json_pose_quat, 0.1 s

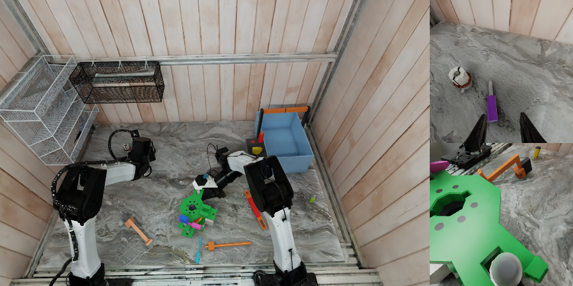R 296 -21 61, -40 78 -49, 89 45 -1, 12. L 541 245 63, 80 27 -54, 31 -95 -1, 36. Camera -115 -96 903, 63 1 -78, -2 -100 -3
{"right": {"position": [0.296, -0.021, 0.061], "rotation": [0.433, -0.454, -0.733, -0.263], "gripper": 0.012}, "left": {"position": [0.541, 0.245, 0.063], "rotation": [0.080, -0.866, -0.138, -0.474], "gripper": 0.036}}

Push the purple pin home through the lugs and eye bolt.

{"right": {"gripper": 0.000}, "left": {"position": [0.550, 0.265, 0.051], "rotation": [0.131, -0.846, -0.205, -0.474], "gripper": 0.037}}
